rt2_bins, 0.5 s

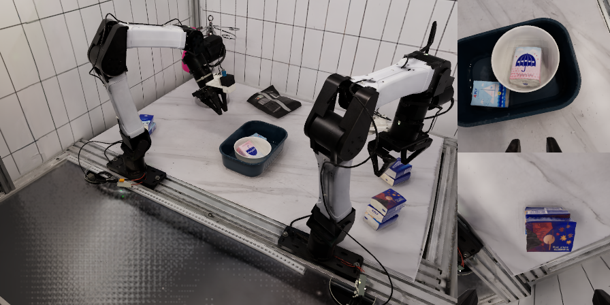R 181 -390 196, 0 0 -100, 87 -50 0, 88. L 230 124 174, -3 -58 -82, -97 22 -12, 21. Camera -589 -391 718, 69 41 -59, 52 -86 1

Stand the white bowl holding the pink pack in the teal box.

0 128 128 128 128 128 128 1 142 156 165 99 149 180 194
